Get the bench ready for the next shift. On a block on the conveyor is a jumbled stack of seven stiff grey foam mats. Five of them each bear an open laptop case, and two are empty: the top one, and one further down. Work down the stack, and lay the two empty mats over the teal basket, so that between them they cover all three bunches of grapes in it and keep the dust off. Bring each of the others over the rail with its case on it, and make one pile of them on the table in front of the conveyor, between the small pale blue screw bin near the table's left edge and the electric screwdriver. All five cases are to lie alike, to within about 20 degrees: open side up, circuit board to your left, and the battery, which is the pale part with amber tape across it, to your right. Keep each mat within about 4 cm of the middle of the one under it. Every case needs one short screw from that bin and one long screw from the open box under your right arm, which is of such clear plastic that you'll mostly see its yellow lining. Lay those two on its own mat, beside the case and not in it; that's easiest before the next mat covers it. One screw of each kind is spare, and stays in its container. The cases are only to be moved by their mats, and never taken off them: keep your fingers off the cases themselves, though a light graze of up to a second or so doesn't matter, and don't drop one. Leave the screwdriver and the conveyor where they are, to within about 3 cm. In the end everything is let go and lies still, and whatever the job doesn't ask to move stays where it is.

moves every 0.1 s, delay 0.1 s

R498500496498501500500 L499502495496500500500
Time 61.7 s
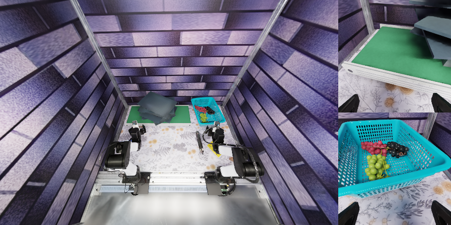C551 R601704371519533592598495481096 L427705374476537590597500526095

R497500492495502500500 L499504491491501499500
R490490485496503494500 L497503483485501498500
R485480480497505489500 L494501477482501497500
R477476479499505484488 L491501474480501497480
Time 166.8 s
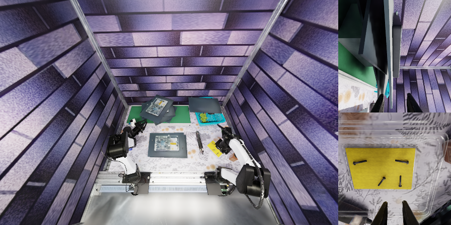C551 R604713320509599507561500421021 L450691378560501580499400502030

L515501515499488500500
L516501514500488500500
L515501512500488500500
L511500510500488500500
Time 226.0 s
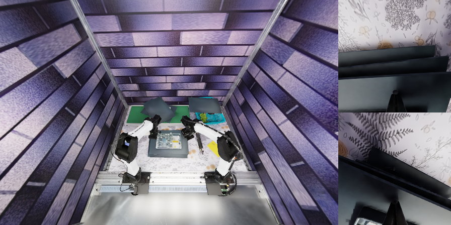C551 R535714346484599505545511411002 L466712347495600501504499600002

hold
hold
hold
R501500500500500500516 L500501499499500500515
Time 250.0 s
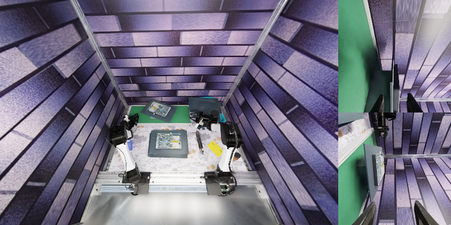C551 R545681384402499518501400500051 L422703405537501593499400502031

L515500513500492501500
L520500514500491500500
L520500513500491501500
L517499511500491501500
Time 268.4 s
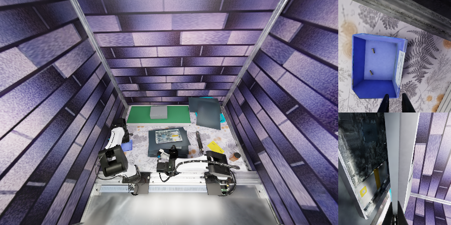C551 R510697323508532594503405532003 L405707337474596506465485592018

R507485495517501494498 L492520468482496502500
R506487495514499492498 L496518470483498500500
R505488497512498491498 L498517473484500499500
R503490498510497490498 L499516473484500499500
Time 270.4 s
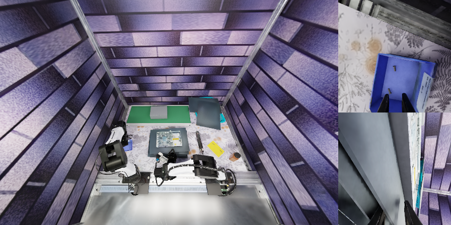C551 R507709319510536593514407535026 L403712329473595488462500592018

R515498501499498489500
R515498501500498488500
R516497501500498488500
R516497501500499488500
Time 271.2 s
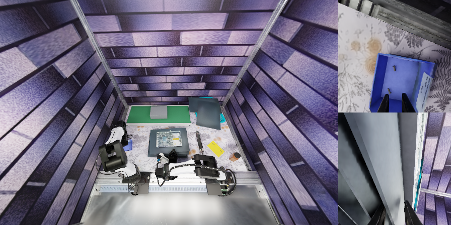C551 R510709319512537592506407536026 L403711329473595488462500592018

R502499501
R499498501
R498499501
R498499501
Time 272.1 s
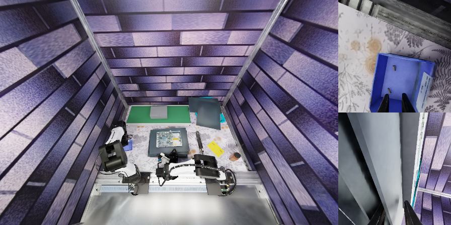C551 R511708319512536593504407535026 L403712329473596489462500592018

hold
hold
hold
hold
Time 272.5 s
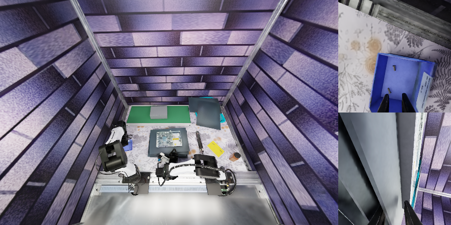C551 R511708319512536593505407535026 L403712329473596489462500592018

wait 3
R501501495
R503501491499501499500
R504499480499502498500
R505499470499503497500
R514498464495502497500
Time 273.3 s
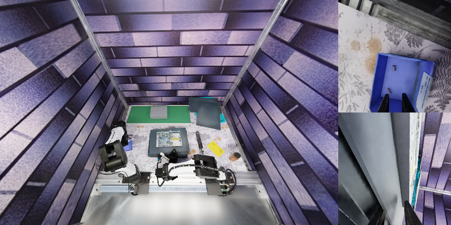C551 R510707318513535593509406534026 L403711329473596489462500592018

R525495464491503498500
R542493476485505499500
R552489485482507502500
R547488491483507503500
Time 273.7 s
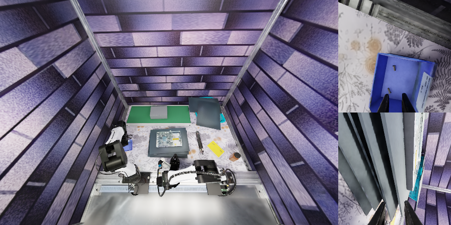C551 R517705308513542590511410541026 L403711329473596489462500592018

R544493493482506503500
R545501496481506501500
R547504498481505499500
R546503500480505501500
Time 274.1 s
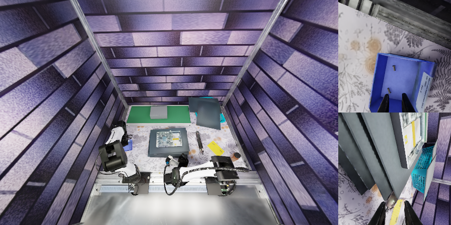C551 R528701308515554583519416551026 L403712329473596489462500592018

R545504500479504502500
R543506499480503501500
R543507500479502501500
R542509500478501501500
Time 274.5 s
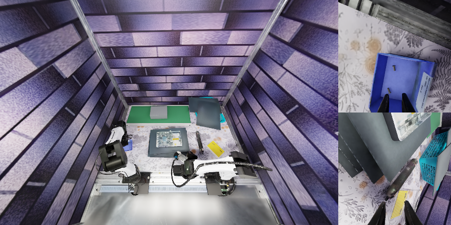C551 R544699311516568571529427563026 L403712329473596489462500592018

R539510500479500501500
R538511501479499502500
R537513501478497503500
R532513500479496503500
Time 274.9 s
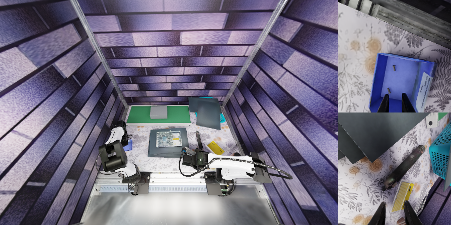C551 R558699315517579558538440570026 L403712329473596489462500592018

R529512501479495505500
R528513503479494506500
R521514501482494505500
R519513502483493507500
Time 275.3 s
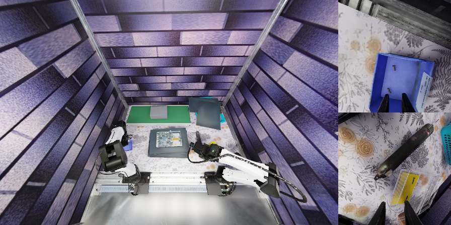C551 R570700318517587546546452574026 L403711329473596489462500592018

R517514505483492508500
R512512504486493508500
R512512506487493509500
R512512509487493510500
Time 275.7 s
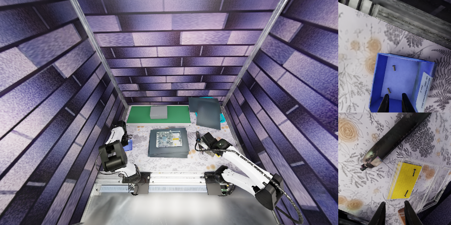C551 R580702321516593533552463577026 L403711329473596489462500592018

R518512513487498510500
R518511517487498511500
R515508521488497512500
R516508524490498513500
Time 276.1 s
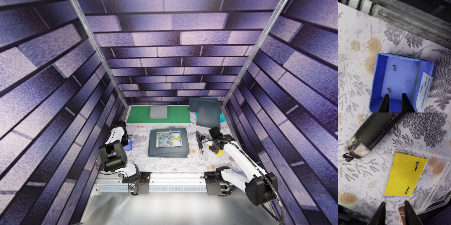C551 R591706324514597518560478577026 L403711329473596489462500592018

R508506519493496511500
R503507516495495511500
R501507515496495510500
R501509515496497510500
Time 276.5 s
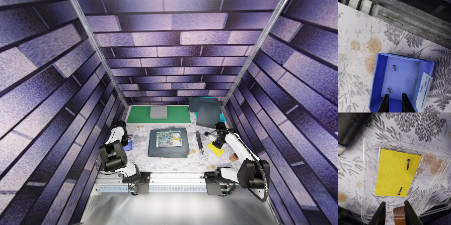C551 R598709330509599507565489576026 L403711329473596489462500592018

R502509514497497509500
R498506512498497509500
R497504510499497508500
R496504509499497508500
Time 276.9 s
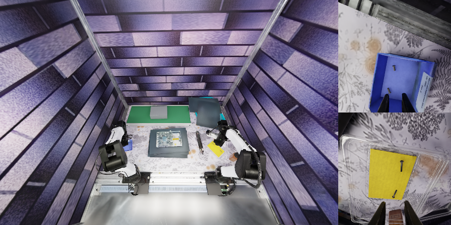C551 R602712334507600502567494574026 L403711329473596489462500592018

R495505508499497508500
R495505508499497508500
R495505508499498508500
R494503507500498507500
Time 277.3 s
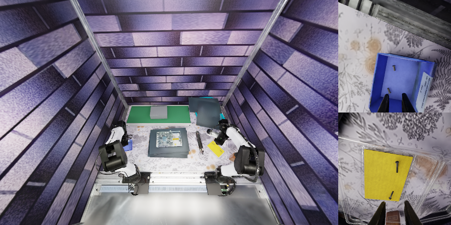C551 R604713335505600500567497574026 L403711329473596489462500592018

R492502505501497507500
R491501504501497507500
R490501503501496507500
R490501503501497507500
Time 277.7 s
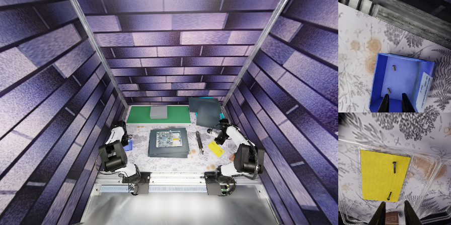C551 R605713336505600500568497574026 L403711329473596489462500592018

R490501502501497507500
R491501502501497506500
R494501502500498504500
R496500501
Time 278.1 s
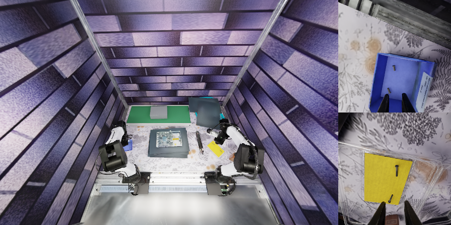C551 R603713336500600500566500575026 L403711329473596489462500592018

hold
hold
hold
hold
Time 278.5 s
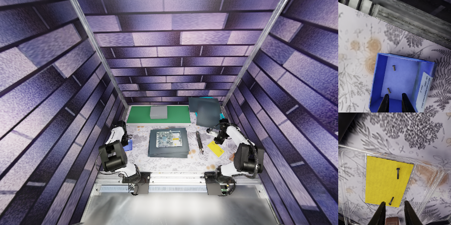C551 R602713337499600500566500576026 L403711329473596489462500592018

hold
R500505505501501499500 L497506502502501501500
R500510510503502499500 L494511504503501502500
R500522515504503499500 L491523503503501502500
R501532516504504499500 L488533499502501501500
R500538508501504500500 L488538494
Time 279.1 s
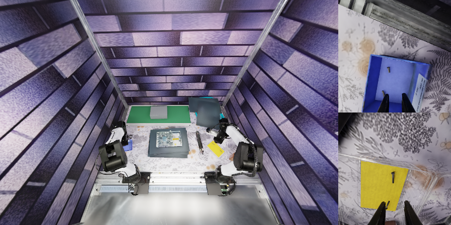C551 R603717340500600503566498575026 L401715331471596493462495592018

R498539502 L490539492498501500500
R498529498499502500500 L494531492497501499500
R497521495498502500500 L498523492496501499500
R497512497 L499514493497501499500
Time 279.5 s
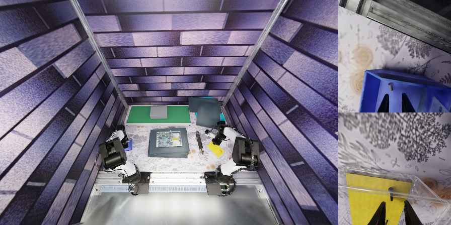C551 R603726340499600501567500574026 L398723329472596492461497592018

R497509496 L501510492497501499500
R497507495 L501509492497501499500
R497507495 L501509491497501499500
R497511496499501500500 L501512493
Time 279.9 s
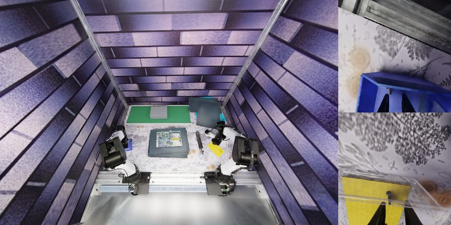C551 R603727341499600502568499574026 L398725329471596492462496592018

R498515498500501500500 L500515496498500500500
R498515497 L501515495
R498512496499501500500 L502514494497500499500
R498508496499501500474 L502510493497500499482
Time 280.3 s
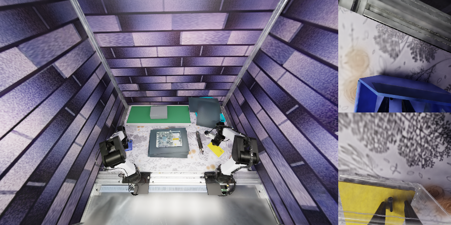C551 R603730340499600501568499574026 L398727328472596492462497592018

R498506496499501500474 L501508495497500499482
R499506497499501500490 L501507496498500500495
R500506497 L501507496
R500506497 L501506496
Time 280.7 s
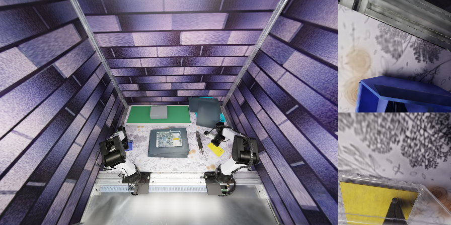C551 R602730339499600501568500573002 L398728328472596491462498592005

R500506497 L501506496
R499499495 L504500495497500499496
R499492492497501500499 L507493493496500499496
R499478493 L510480496497500499496
R499463495 L513466497497500499496
R500449499500500499499 L512452503
R501442503 L510444507502499501496
R500457498 L508459501
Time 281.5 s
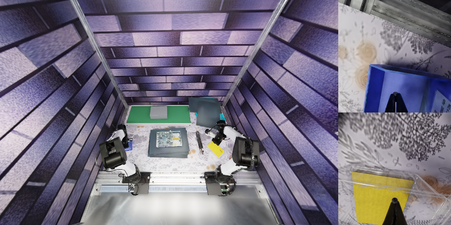C551 R602719341499600502568500573002 L401718330472596491463498593005

R499475492 L508477493
R499489488 L507490490496499499496
R500492491 L505493493
R500492495 L504493496
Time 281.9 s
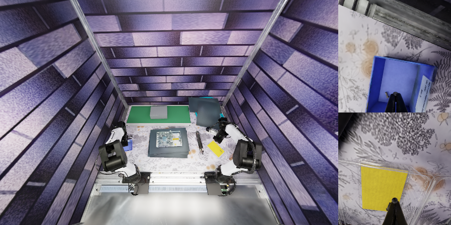C551 R602715340498600500568501573002 L402714329472596490462499593005

R501492498 L502493498
R501493501 L501493499
R502495503 L500493501
R501498503 L500495501
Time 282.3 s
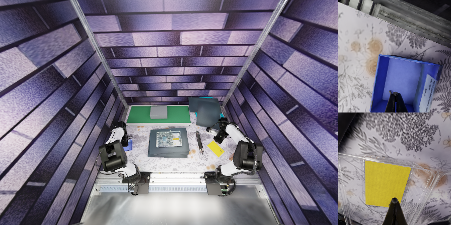C551 R602713339499600499568501573002 L403713328473596488462501592005

L499497501
hold
hold
hold
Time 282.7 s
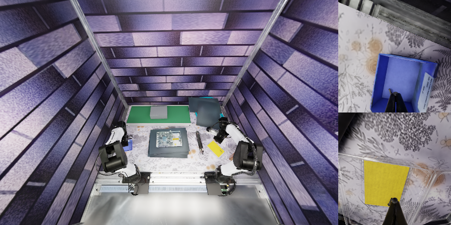C551 R602713339499600499568501573002 L403712328473596489462500592005

R496496498 L504496498500499500496
R492492496499502501499 L508492497499499499496
R480486495499504501499 L521487498499502497496
R470482495499505500499 L531483501499505495500
R461483494499505500499 L541485502499507493500
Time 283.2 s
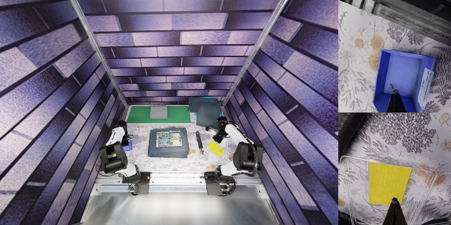C551 R597710339500600500569500573002 L407708329472596490465500594002

R458486493499506500499 L545487501499507491500
R464490493499507500499 L543491499499506491498
R464491494499507500499 L543493500499506491498
R463491495499506500499 L544493501500507491499
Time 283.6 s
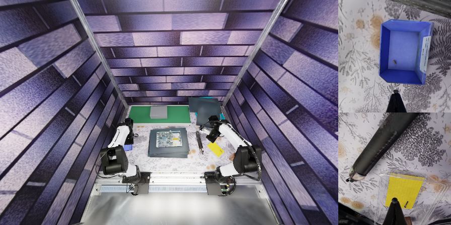C551 R583706338500600500569500572002 L419704331476597493474501597002

R461491496500505500499 L546493503500507490498
R460494496499505500499 L547494503500507490498
R460497495498505500499 L547495503500507490499
R460499496498505500499 L547496503500508491499
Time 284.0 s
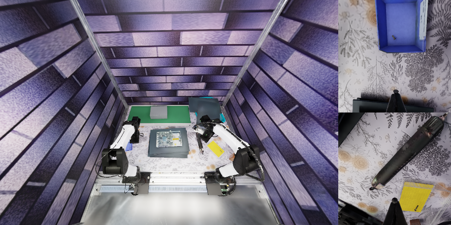C551 R571702337499600502569499573002 L431701333481598497484500599002

R459501496498504500499 L547498503499508491499
R459503497498504500499 L547499504499508491499
R458504498498503500499 L547501504499508491499
R467505499498503499499 L537504502497506492499
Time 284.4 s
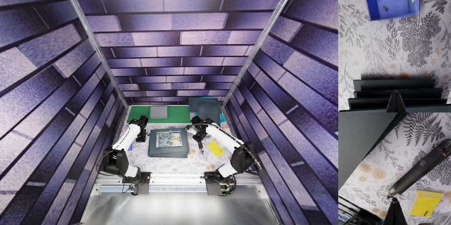C551 R554701336499600503568499573002 L447699336488599502498498600002

R468507498498503499499 L536508501497506493498
R471509498498503499499 L534511502497506493499
R471511498498502500499 L533512503498506494499
R475511500 L531511505499506493499
